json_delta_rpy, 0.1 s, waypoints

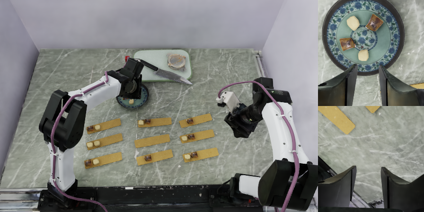R 210 -315 142, 19 29 -94, 83 -56 0, 40. L 414 84 71, 56 -7 -83, -8 -100 2, 36. Camera -179 6 955, 52 -3 -85, -2 -100 3

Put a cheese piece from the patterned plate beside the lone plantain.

{"right": {"position": {"x": -13.3, "y": -27.1, "z": -4.6}, "rotation": {"roll": 1.1, "pitch": -0.5, "yaw": -1.1}}, "left": {"position": {"x": 4.9, "y": 8.7, "z": -16.9}, "rotation": {"roll": 2.0, "pitch": 1.6, "yaw": 3.3}, "grip": 0.40}}
